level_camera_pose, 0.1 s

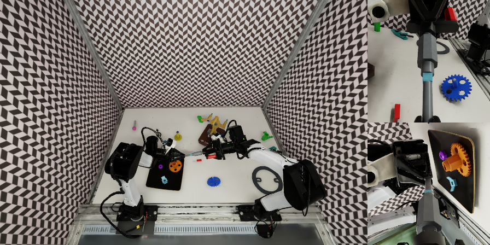R 105 719 374, -93 38 -2, 37 90 -23, 37. L -20 765 378, 99 5 -10, -9 -23 -97, 9. Camera 881, -1 78 63, 100 2 0
R526680344407538498537590477037 L495691344599505490491477403009

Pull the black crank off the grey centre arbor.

R526680344408538499538590476037 L495691344599505490491477403000
